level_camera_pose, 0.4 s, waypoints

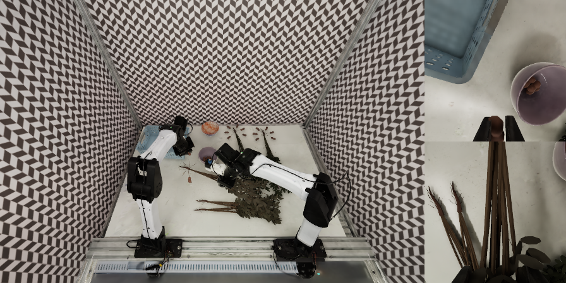R 34 741 367, -32 94 13, 37 0 93, 51. L -144 767 547, 18 96 23, 89 -26 37, 14. Camera 888, -2 78 63, 100 2 0
R509685342468594513537500593051 L464692387518596523589474537014

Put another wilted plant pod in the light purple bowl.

R509685342468594513537500593047 L481698391514596525592478532010
